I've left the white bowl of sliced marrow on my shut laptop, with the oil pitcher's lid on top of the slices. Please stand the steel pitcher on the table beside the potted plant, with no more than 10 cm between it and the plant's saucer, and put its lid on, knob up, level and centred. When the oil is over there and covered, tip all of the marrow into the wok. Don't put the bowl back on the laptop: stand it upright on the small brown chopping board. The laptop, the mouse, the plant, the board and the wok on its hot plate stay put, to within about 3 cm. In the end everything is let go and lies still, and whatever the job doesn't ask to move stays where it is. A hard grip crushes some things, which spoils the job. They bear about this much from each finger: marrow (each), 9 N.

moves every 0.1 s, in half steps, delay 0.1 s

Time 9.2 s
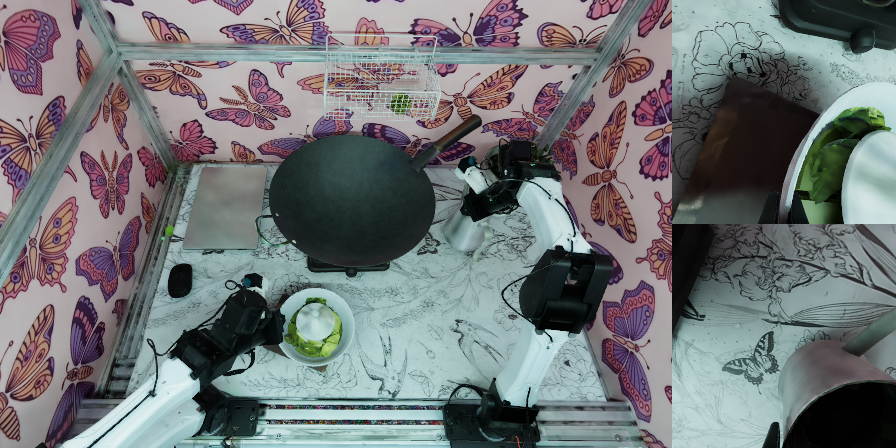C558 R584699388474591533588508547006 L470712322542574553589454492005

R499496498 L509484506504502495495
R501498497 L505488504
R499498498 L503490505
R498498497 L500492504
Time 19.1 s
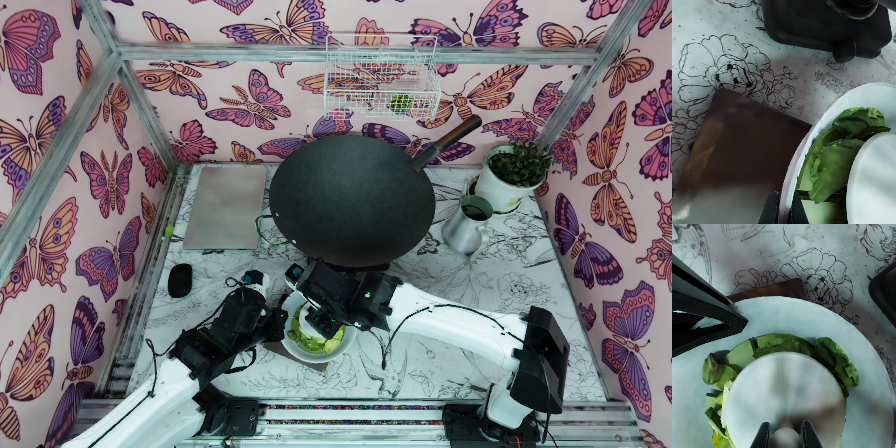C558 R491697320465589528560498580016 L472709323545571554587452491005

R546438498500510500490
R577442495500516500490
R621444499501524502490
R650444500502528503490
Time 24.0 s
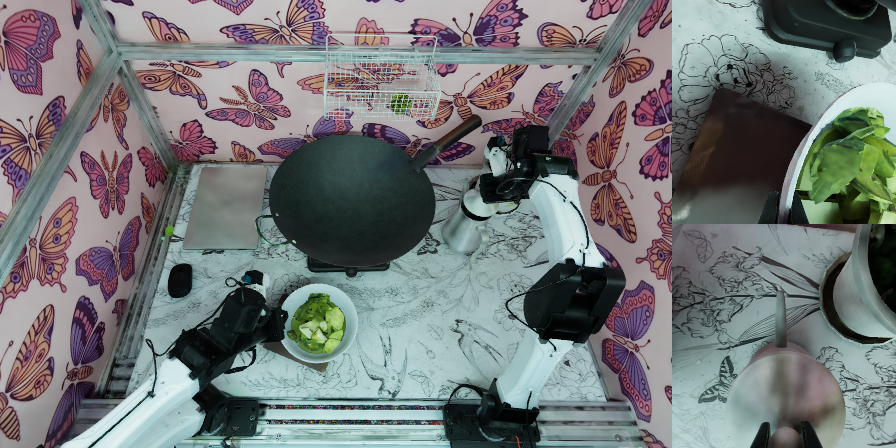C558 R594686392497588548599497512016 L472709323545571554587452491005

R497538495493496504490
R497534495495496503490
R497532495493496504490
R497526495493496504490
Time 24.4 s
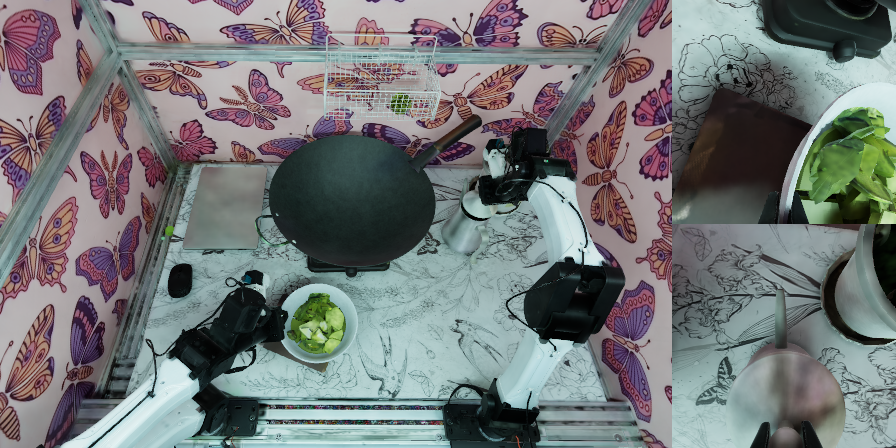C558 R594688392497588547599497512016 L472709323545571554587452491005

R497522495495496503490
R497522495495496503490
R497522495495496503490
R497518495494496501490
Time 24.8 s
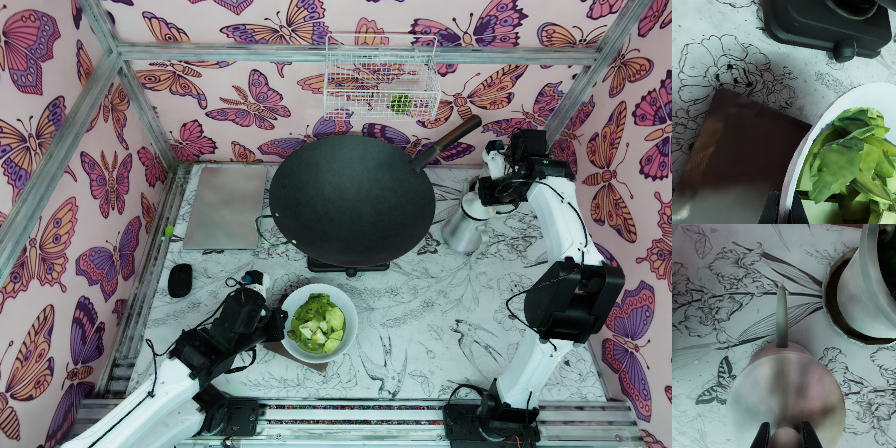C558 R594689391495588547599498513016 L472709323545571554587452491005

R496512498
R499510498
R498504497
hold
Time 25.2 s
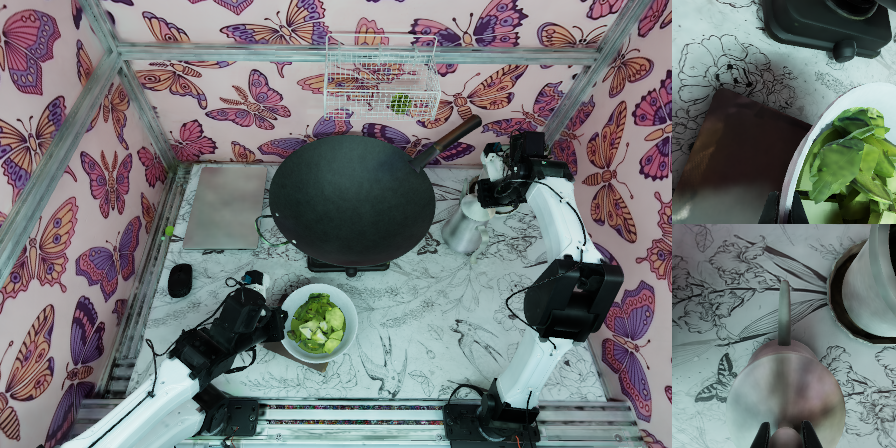C558 R594691392495589546599499514016 L472709323545571554587452491005

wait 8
R501500497498502501533
R501500497500502500533
R501500497500502500525
R500498504
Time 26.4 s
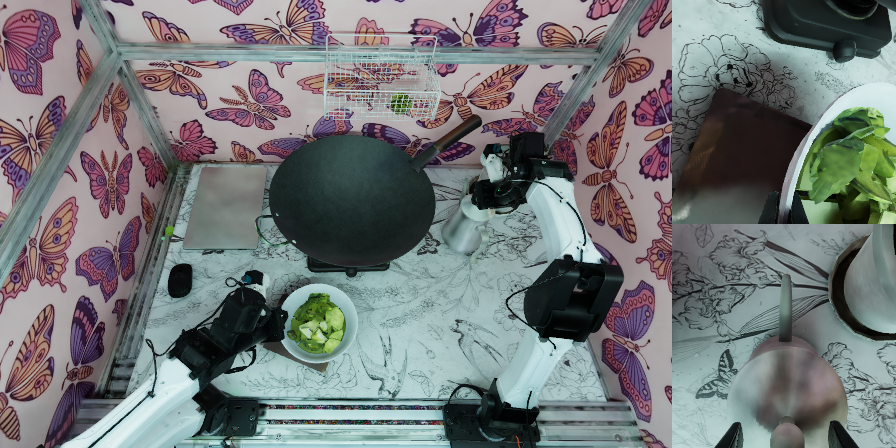C558 R594691391494590544599499514047 L472709323545571554587452491005

R502498503
R502498503
R503478493 L503476493498506501495
R504458484 L503454486495510503495
R505428466 L507406484497518502495
R508396455 L512362488499522498495
R509392457507500500500 L515348502501522497495
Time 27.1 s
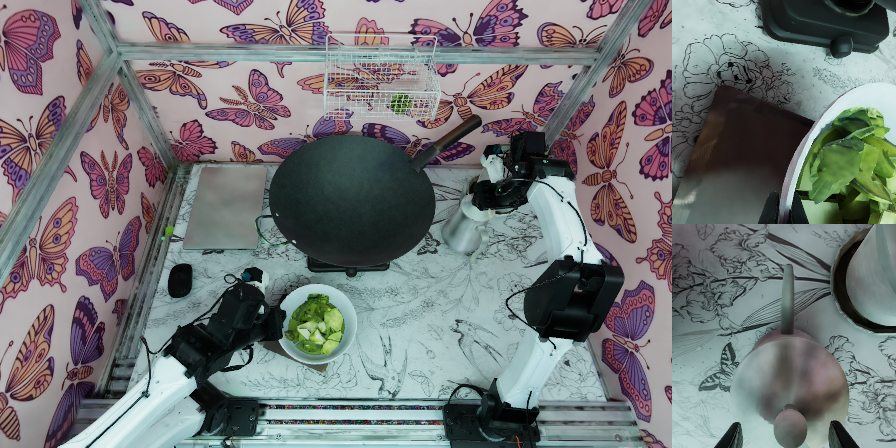C558 R594688388494591542599500514047 L472699322546572552587453488005

R508402460509500499500 L515362510497520499495
R504434467 L512412504492516502495
R500460477 L508452498490514506495
R498472485 L502484485489512505495
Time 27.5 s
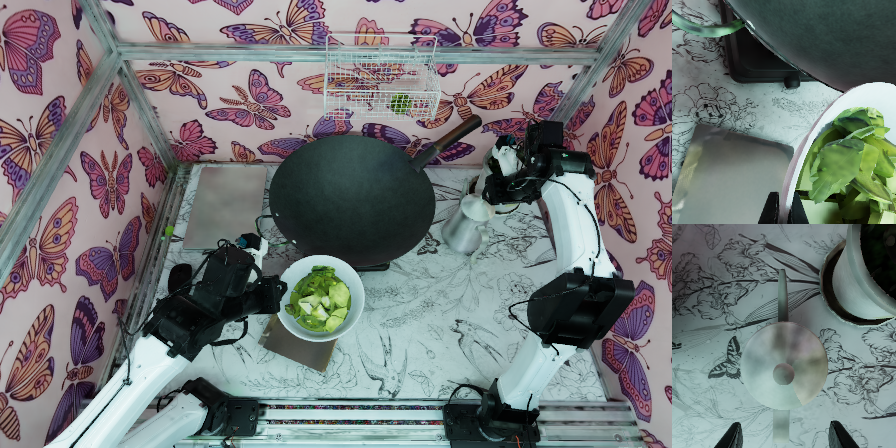C558 R595679385495590544599499513047 L474680328549569552586452483005

R499470491 L503494482490510503495
R499468494506498499500 L504494484494510501495
R500468496507498500500 L506488487497508499495
R500470496507498500500 L508484490498508497495
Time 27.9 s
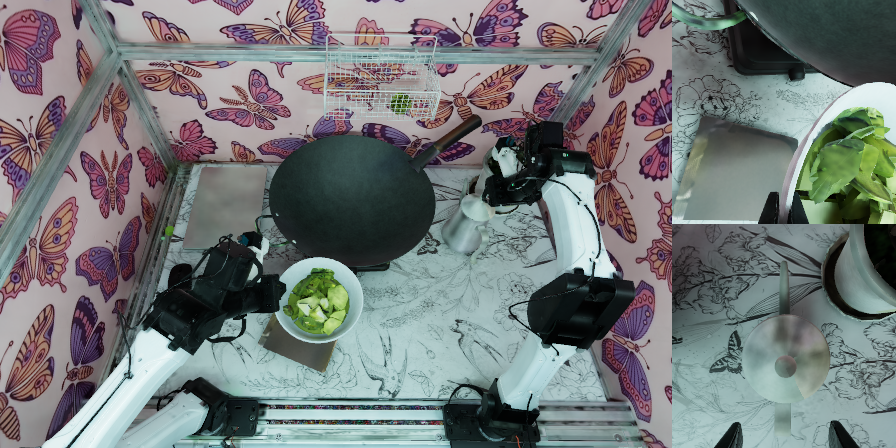C558 R595679384495590543599500513047 L473681327548573549587454484005

R500476496506498499500 L508482490498508497495
R501484497 L509486492498508497495
R500492500 L506492494
L501500495
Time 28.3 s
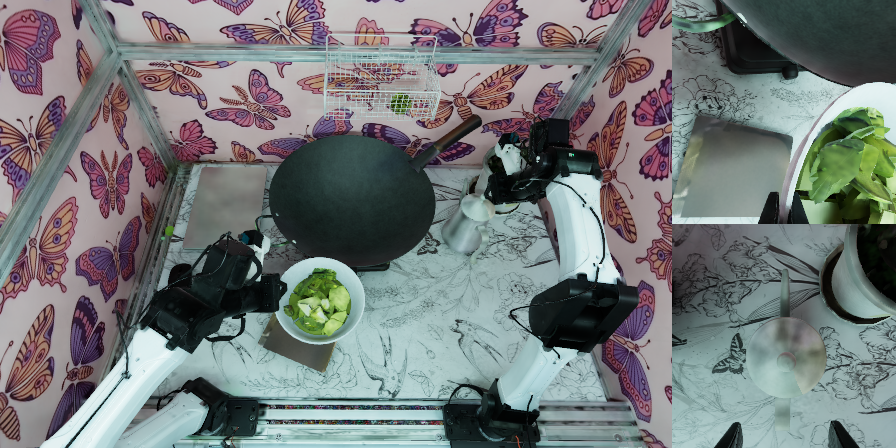C558 R595675383495589545599499514047 L474678326550572547586453481005

R501504502 L498504497
R501504502
R501504502
R501504502
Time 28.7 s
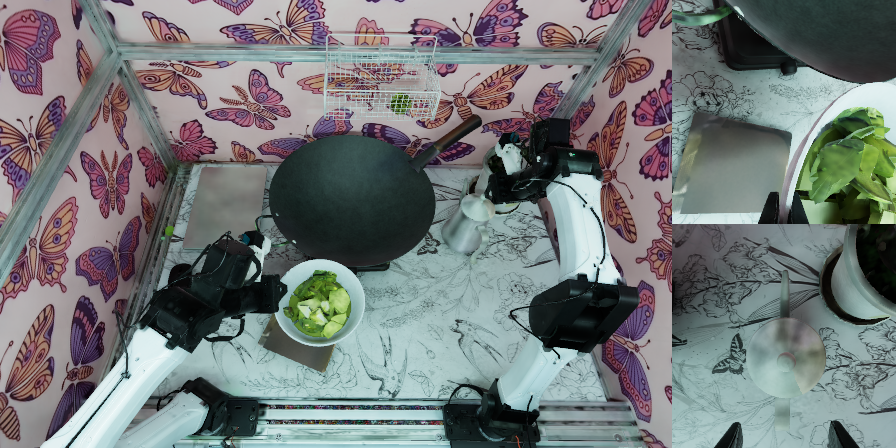C558 R595675383495589545599499514047 L474679325551573546586452481005

R501504502
R501504502
R501504502
R501504502
R501504502
L504482514
L505466527503500501495
L511442561504498502495
L513430583507498503495
L516440607506500506495
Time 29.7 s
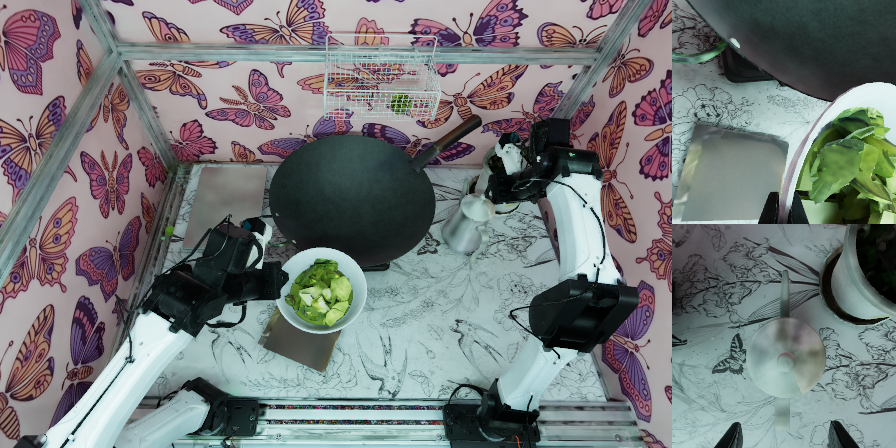C558 R595675383495589545599499514047 L476671334549573547586453482005

L514454620508500509495
L511480626510502517495
L511494629514504522495
L506504632521506531495
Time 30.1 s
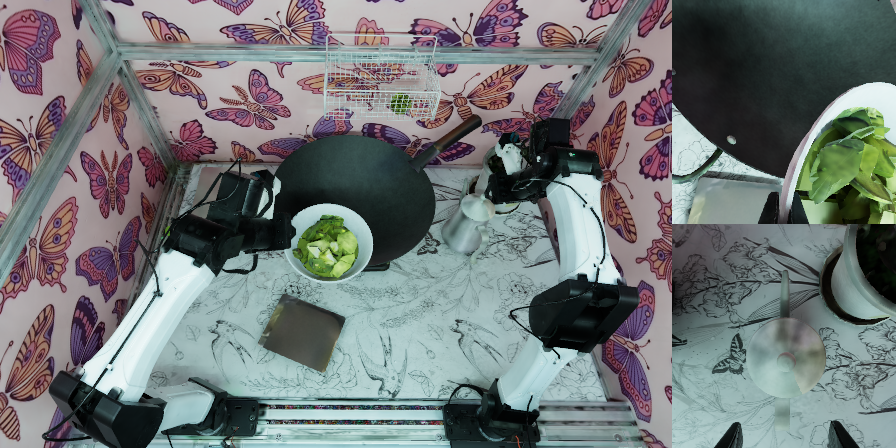C558 R595675383495589545599499514047 L479665356546574550589458480005

L499506641530506538495
L492508641540506546495
L489508640547508551495
L490504626552510555495
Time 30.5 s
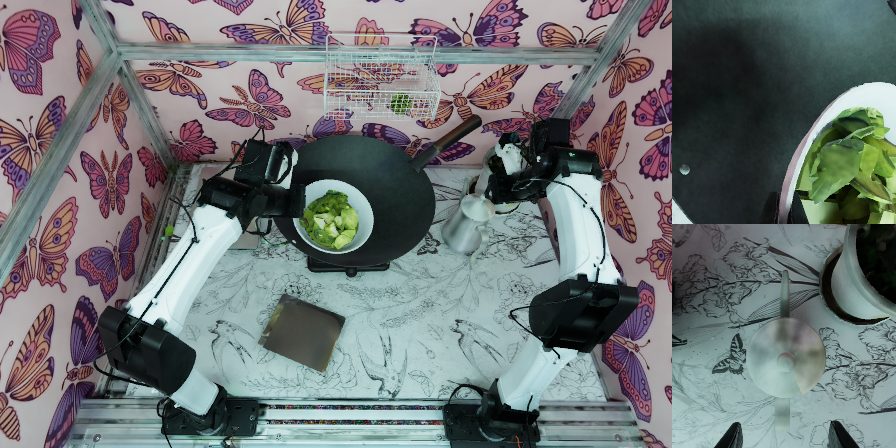C558 R595675383495589545599499514047 L481668374538575555592474472005

L491498616556510557495
L498486600559512558495
L503474590562514556495
L514464576566516554495
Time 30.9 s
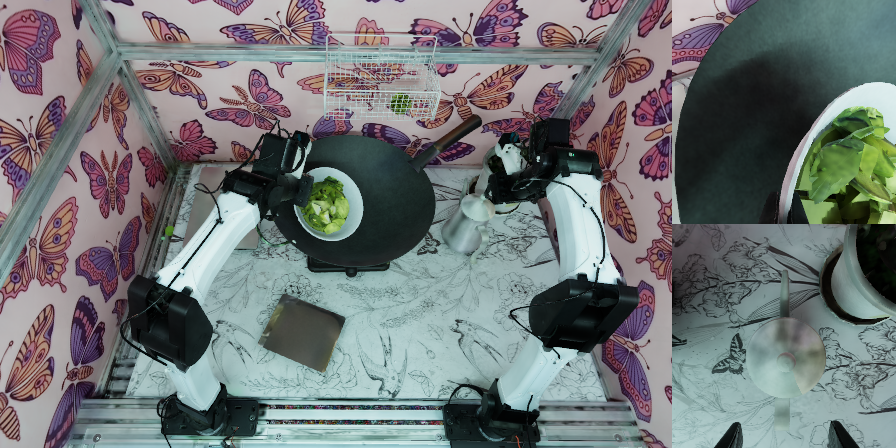C558 R595675383495589545599499514047 L481673390525570567592505461005

L516462568567514553495
L516466553564514552495
L517468543564512552495
L521460534567512548495
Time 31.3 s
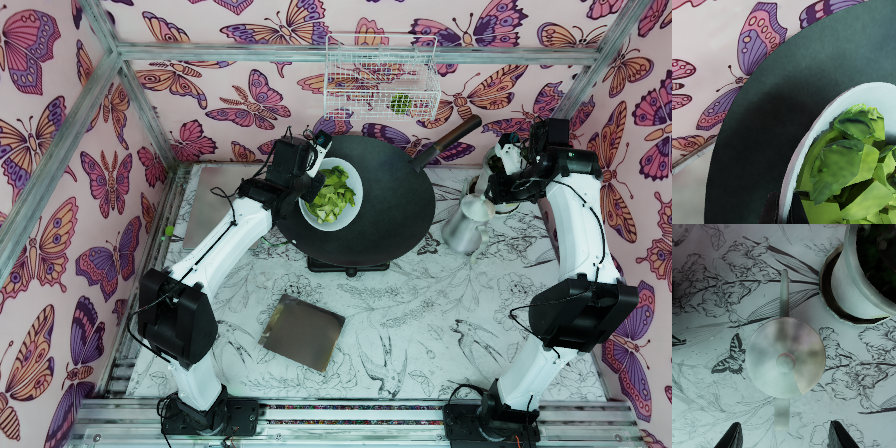C558 R595675383495589545599499514047 L486671398523555580581535453005

L521450527570510546495
L523438519575510543495
L523424512579510538495
L523416503584508533495
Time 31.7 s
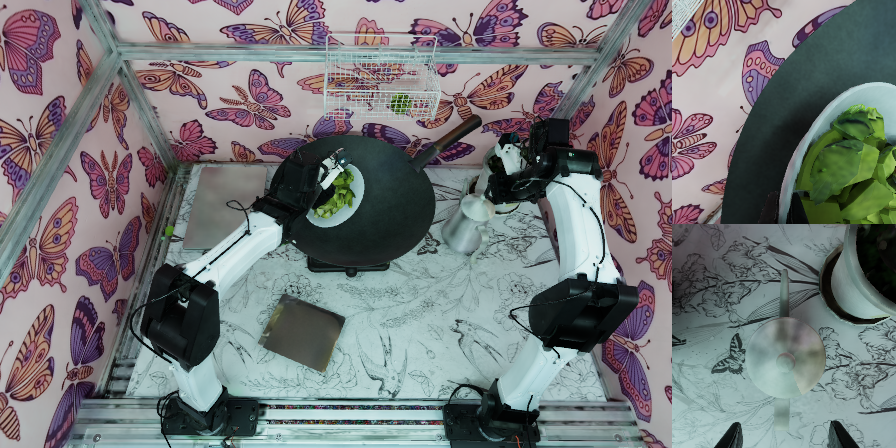C558 R595675383495589545599499514047 L493673400526538589560565454005

L522408494586508530495
L521406488588506526495
L519408481589504523495
L516418481581502518495
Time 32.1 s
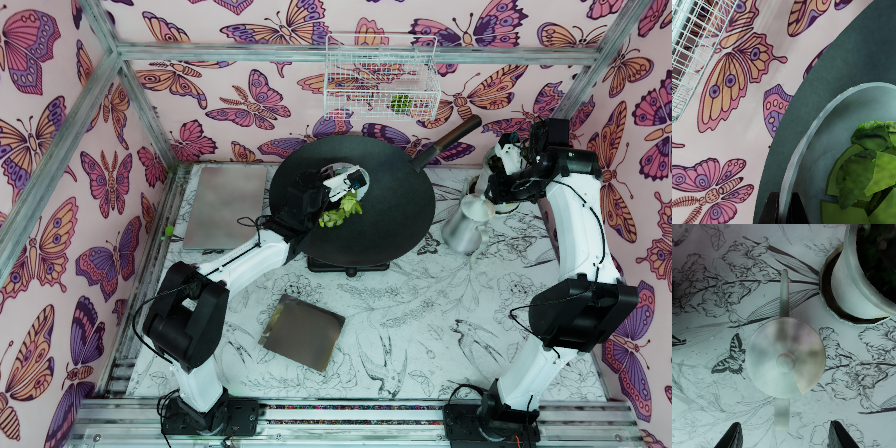C558 R595675383495589545599499514047 L498670399533514593544585472005

L515434479573500516495
L510452478557498512495
L504472479544496511495
L497488483527494507495
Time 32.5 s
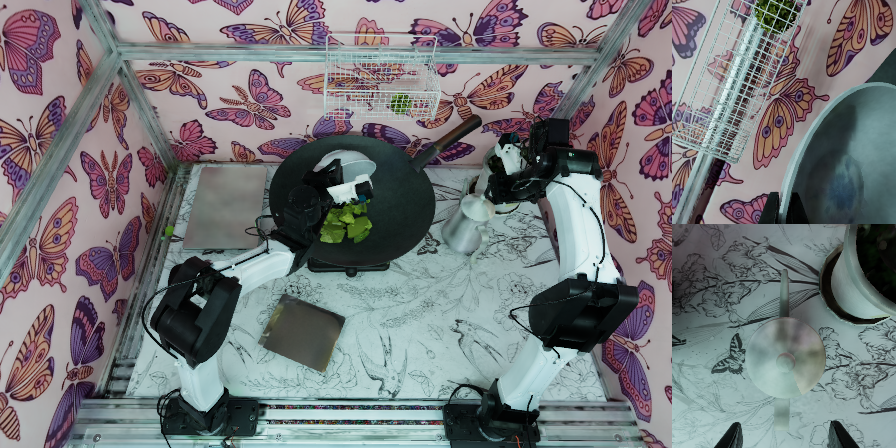C558 R595675383495589545599499514047 L502662398538491592538592494005

L493500488518492506495
L490510492509490504495
L491516494505490504495
L491522494500490504495
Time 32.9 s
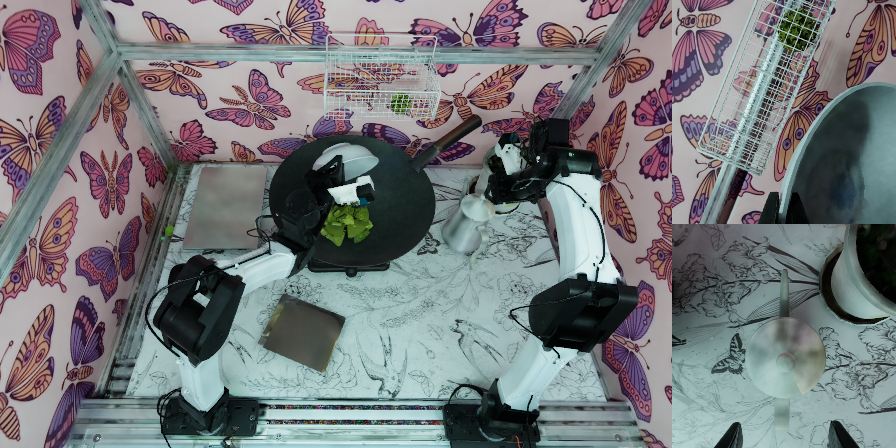C558 R595675383495589545599499514047 L502658397539482590538593503005

L491526494498490504495
L491524496498490504495
L489514502498492501495
L489504505500492500495
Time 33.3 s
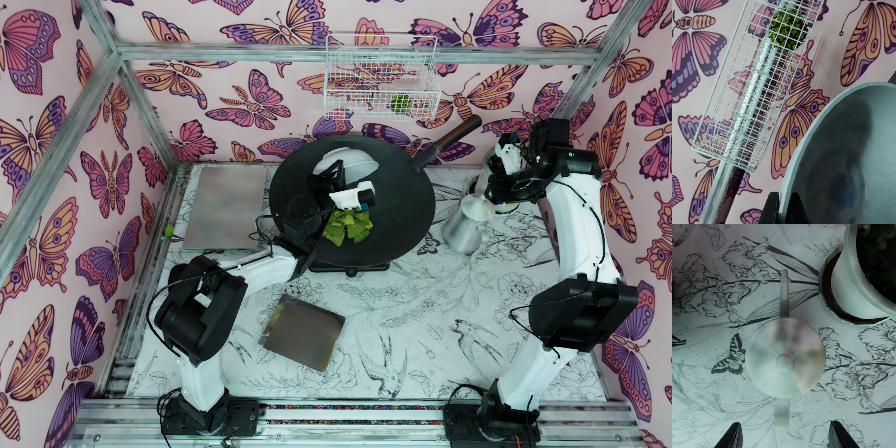C558 R595675383495589545599499514047 L502662396538484591535594502005

L492496502
L494496501
hold
hold
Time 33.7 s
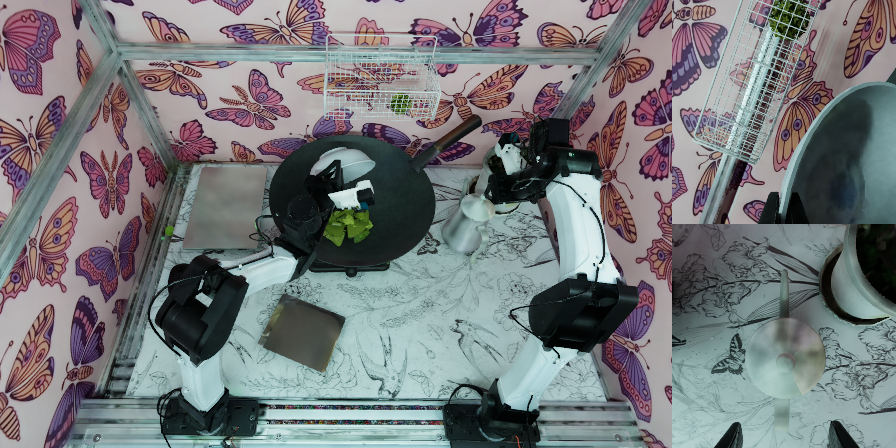C558 R595675383495589545599499514047 L501661396535483592535593504005

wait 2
L496490493491504496495
L491480485480504491495
L477460467462506483495
L468432447447508474495
L454414425435506467495
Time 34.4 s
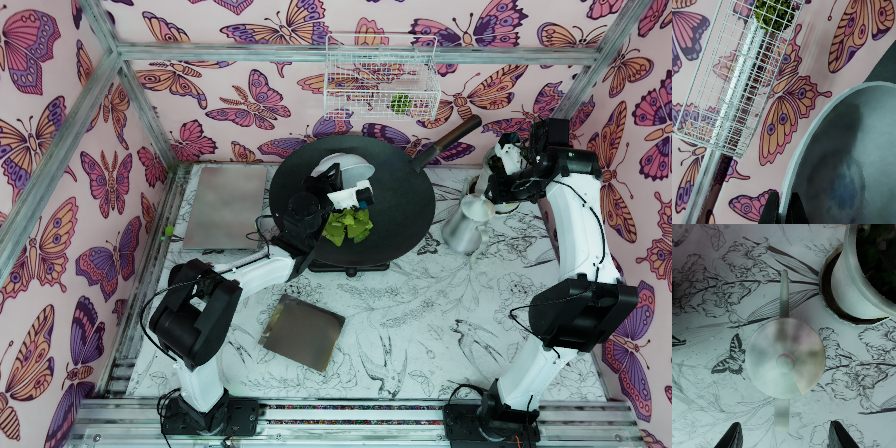C558 R595675383495589545599499514047 L500663395536494593537593492005

L451414412428506462495
L451442401421506462495
L449480393411506465495
L445520383402504470495
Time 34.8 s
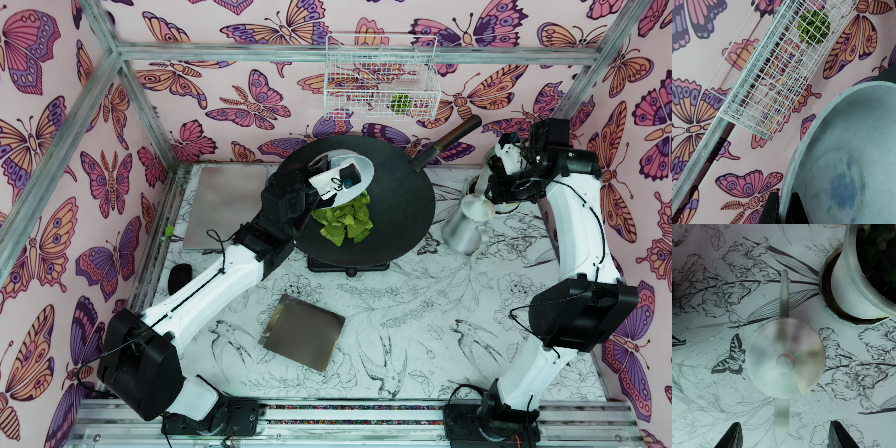C558 R595675383495589545599499514047 L493643381539514591554576465005

L443542376398500471495
L440558363398498471495
L439562354400496467495
L439572350404492465495
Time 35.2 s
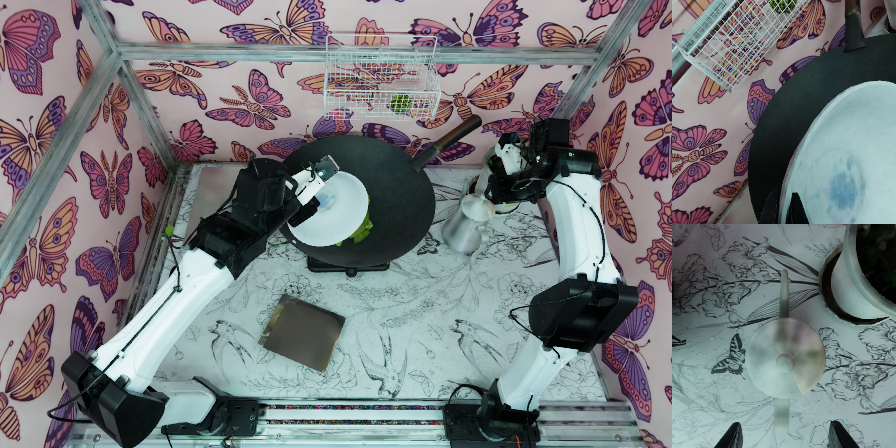C558 R595675383495589545599499514047 L485647365543545578563547438005

L444578347404488462495
L452598351408486460495
L457620356407484458495
L463652366408482460495
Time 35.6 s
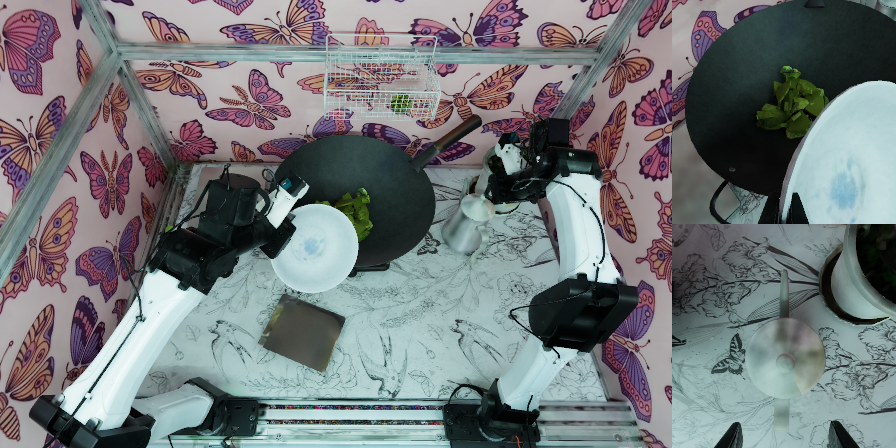C558 R595675383495589545599499514047 L476657347547562562573511433005

L470660378411480458495
L479660396423476458495
L484652409432474457495
L490638434446474458495
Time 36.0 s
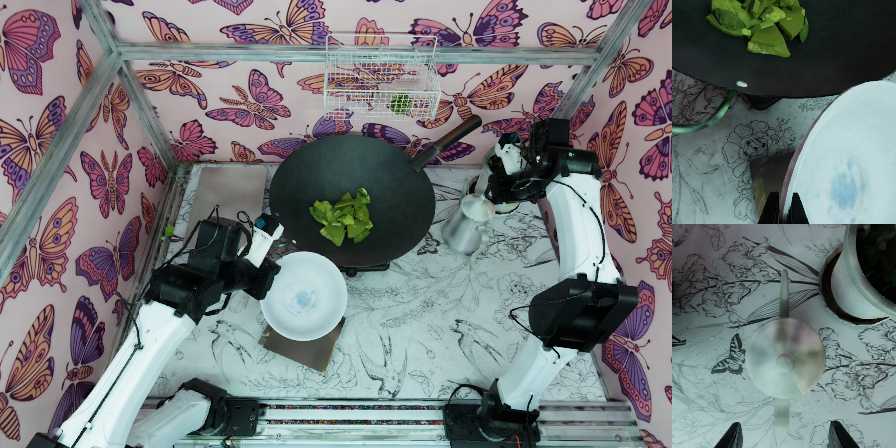C558 R595675383495589545599499514047 L468685333549575545582478447005

L493630450456472459495
L496608470467474464495
L499590479476478468495
L503564489483482473495
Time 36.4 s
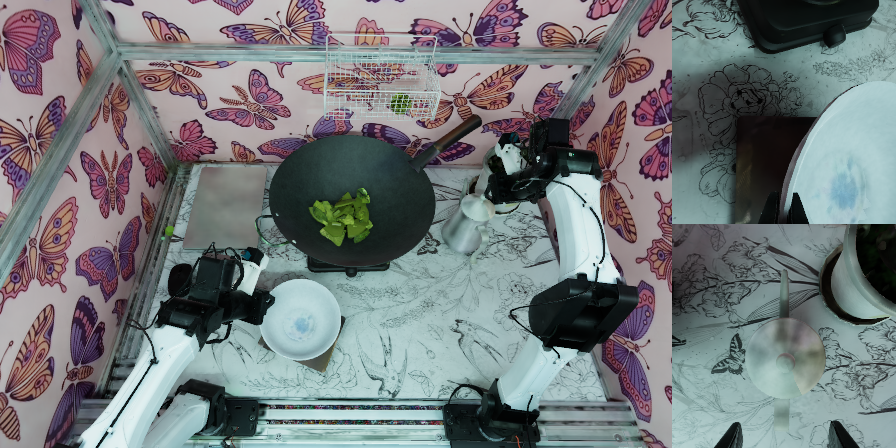C558 R595675383495589545599499514047 L464705329551576542585463463005

L504550491488484477495
L507538489488490479495
L510532485487492482495
L510528482485496483495
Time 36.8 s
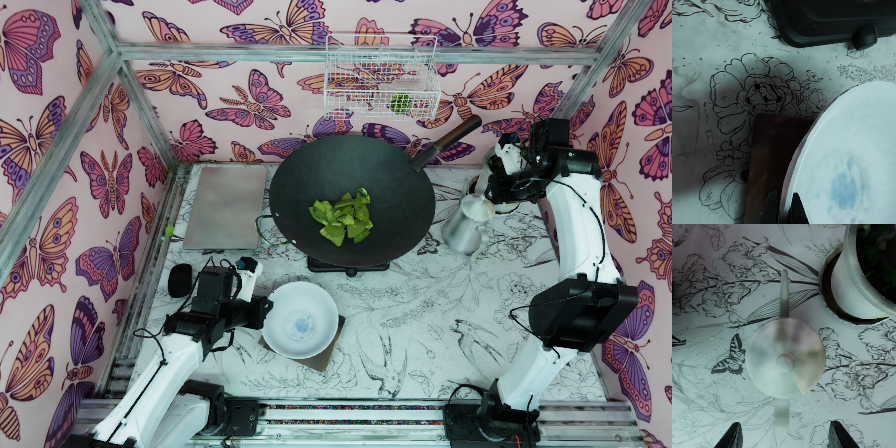C558 R595675383495589545599499514047 L462714331550572547586459471005

L513530478483498484495
L512530474482500485495
L513528471480502486495
L513524471480502486495
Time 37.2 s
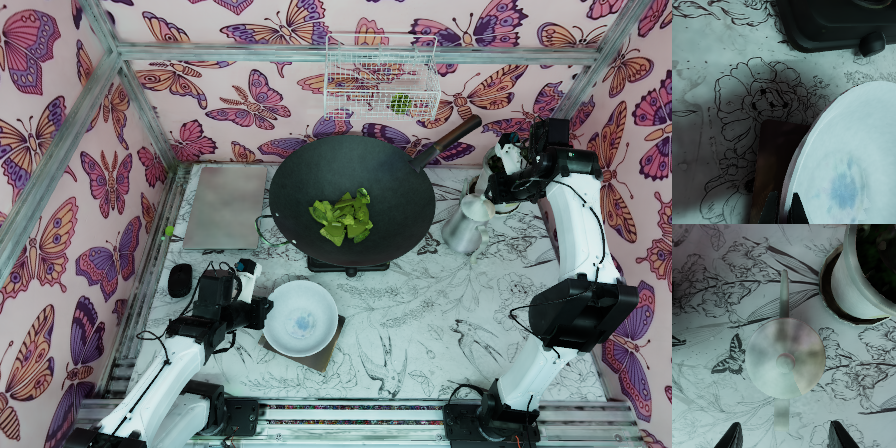C558 R595675383495589545599499514047 L462717332550571549586458472005

L513522471480502486495
L514520468478502487495
L511520465479502489495
L511520465478502490495
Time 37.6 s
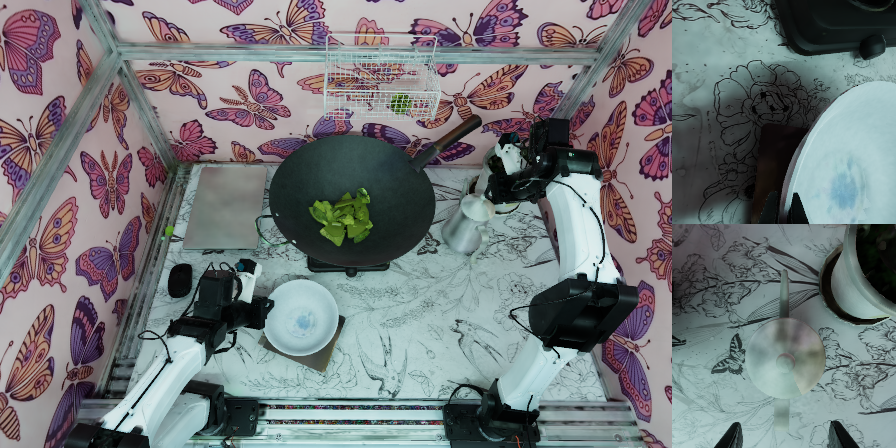C558 R595675383495589545599499514047 L462717333551570550586458471005

L510520463478502490495
L510520463478502490533
L510518466478504490533
L505520469481502495523
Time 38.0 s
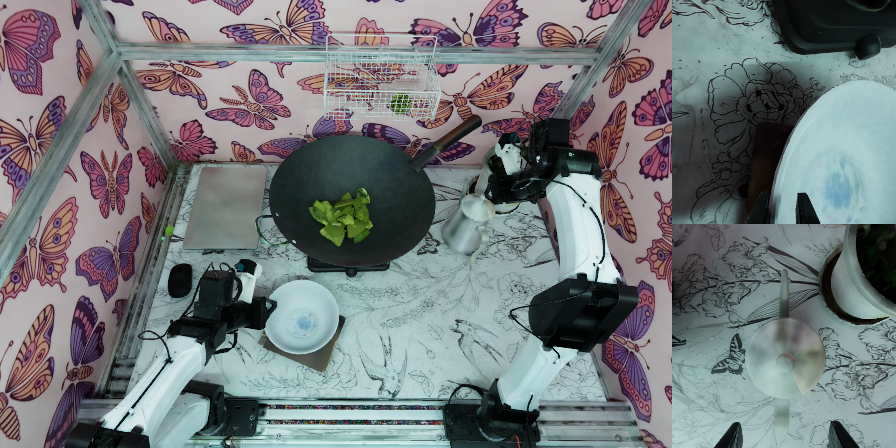C558 R595675383495589545599499514047 L464716331555568548583452472036

L496524474482500501500
L492524479487498506500
L491520485490500506500
L482496483494500506500
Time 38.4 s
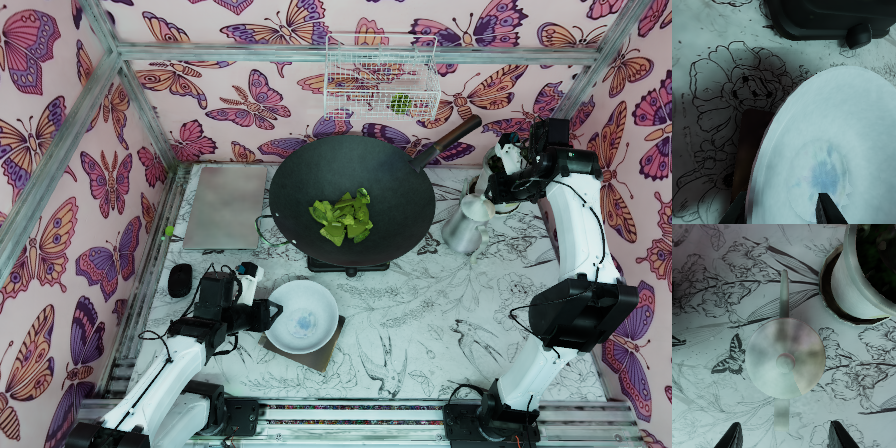C558 R595675383495589545599499514047 L465717329557570544582450474037

L474472481496500505500
L465436477
L464404475507504503500
L472414473507506503500
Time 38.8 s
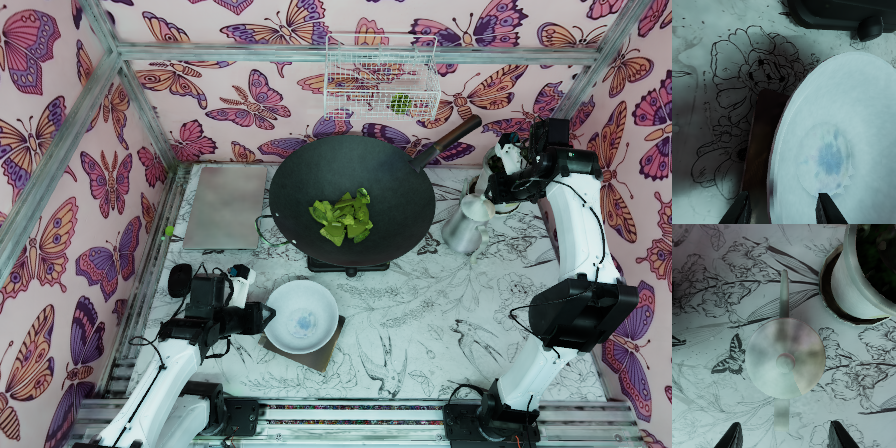C558 R595675383495589545599499514047 L459711327554572544584450479037

L483442468501510502500
L494476471497510502500
L499490479497510502500
L504488491501508502500
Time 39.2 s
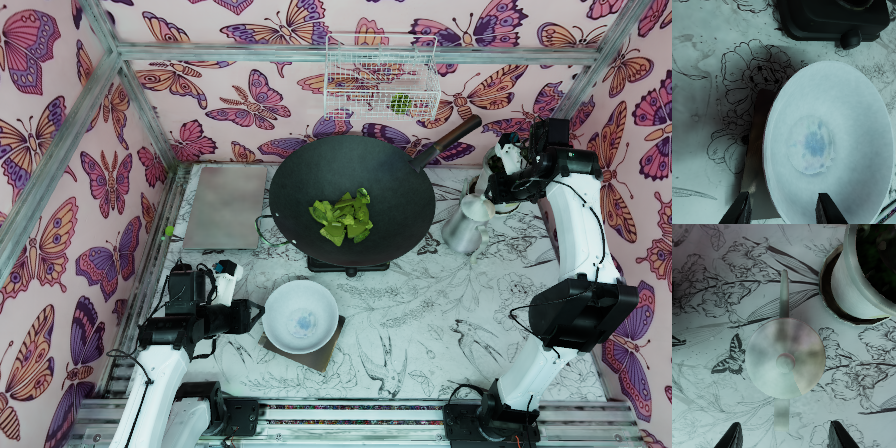C558 R595675383495589545599499514047 L456706323554573542584450479037

L503484501505506501500
L501482506508504502500
L501482509508504502500
L501484506508504502500
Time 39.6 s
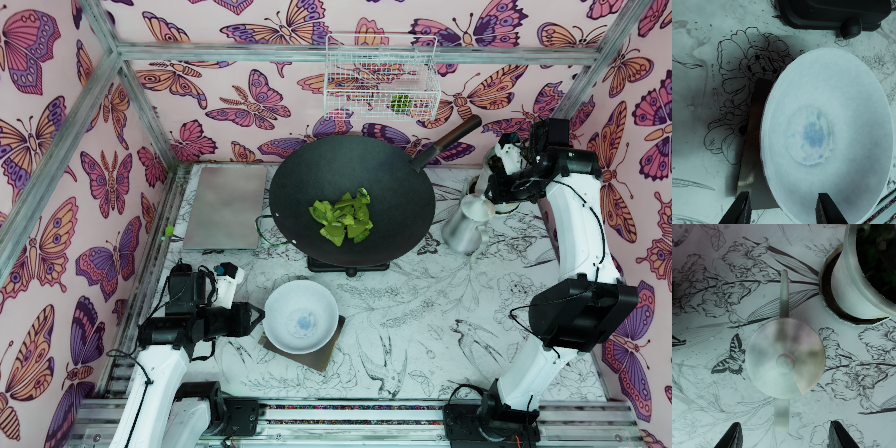C558 R595675383495589545599499514047 L456705322555573541584450478037

L500490504505504501500
L501496502
hold
hold
